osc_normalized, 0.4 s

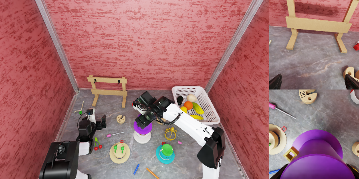R 325 12 187, 25 25 -94, 71 -70 0, 77. L 392 311 118, 95 -7 -29, -4 -99 11, 91. Camera -97 72 888, 69 0 -72, 1 -100 2

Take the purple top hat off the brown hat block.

[0.323, 0.007, 0.082, 0.055, -0.086, 0.014, -0.42, 0.000, 0.000, 0.000, 0.000, 0.000, 0.000, -1.00]
